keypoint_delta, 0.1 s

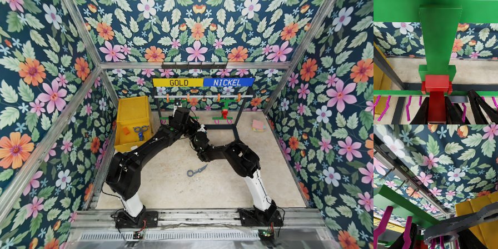R 7 698 608, -34 -16 93, -49 87 -3, 52. L -41 637 586, -1 44 90, 100 -1 2, 16. Camera 886, 0 77 63, 100 0 0

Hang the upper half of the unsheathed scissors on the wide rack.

R501500486500496499496504498 L501499499489504499514503500
